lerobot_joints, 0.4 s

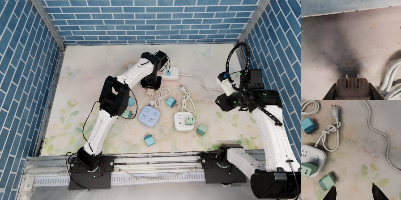R joints -2 57 59 -66 -9 -25, 229 -290 194, 45 14 -88, 40 -92 6, 48. L joints -36 142 126 -74 0 -25, 389 18 35, 2 -1 -100, -21 -98 1, 40. Camera -131 50 901, 46 -3 -89, -3 -100 1
{"right_j1.pos": -2.5, "right_j2.pos": 56.9, "right_j3.pos": 59.5, "right_j4.pos": -65.8, "right_j5.pos": -8.9, "right_j6.pos": -24.8, "right_grip.pos": 51, "left_j1.pos": -36.0, "left_j2.pos": 141.5, "left_j3.pos": 126.3, "left_j4.pos": -73.5, "left_j5.pos": 0.1, "left_j6.pos": -24.7, "left_grip.pos": 43}

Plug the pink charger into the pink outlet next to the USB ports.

{"right_j1.pos": 4.7, "right_j2.pos": 49.3, "right_j3.pos": 52.3, "right_j4.pos": -61.0, "right_j5.pos": -11.8, "right_j6.pos": -39.3, "right_grip.pos": 51, "left_j1.pos": -36.8, "left_j2.pos": 136.4, "left_j3.pos": 127.4, "left_j4.pos": -78.0, "left_j5.pos": 4.7, "left_j6.pos": -26.3, "left_grip.pos": 0}
